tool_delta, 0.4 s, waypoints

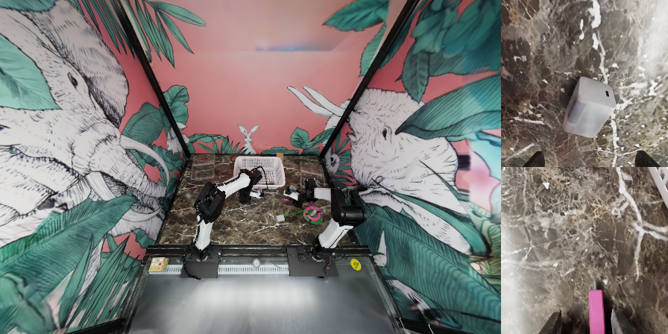R 268 882 425, -63 76 17, 26 0 96, 37. L -32 822 412, -16 99 2, 7 3 -100, 65. Camera 900, 1 77 63, 100 -2 0

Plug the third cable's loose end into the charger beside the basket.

R503498505502502498501 L497499489502499612501
